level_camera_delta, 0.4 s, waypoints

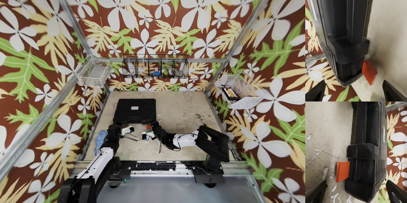R -14 728 317, -53 49 69, -8 -84 53, 93. L -261 724 320, -12 59 80, 8 81 -58, 93. Camera 797, 0 78 63, 100 0 0

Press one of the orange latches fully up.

R498513522500499500501 L498516524501501500501
